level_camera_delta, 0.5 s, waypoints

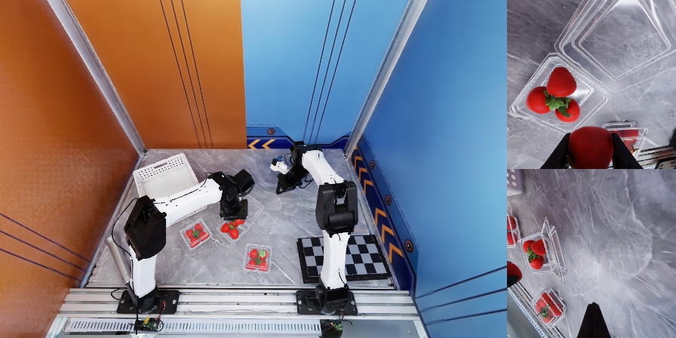R 100 763 519, -49 87 -8, 75 47 48, 0. L -65 786 405, 16 99 0, 99 -16 -1, 38. Camera 892, -1 76 65, 100 1 0

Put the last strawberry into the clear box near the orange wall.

R500500500 L500518502500499503496
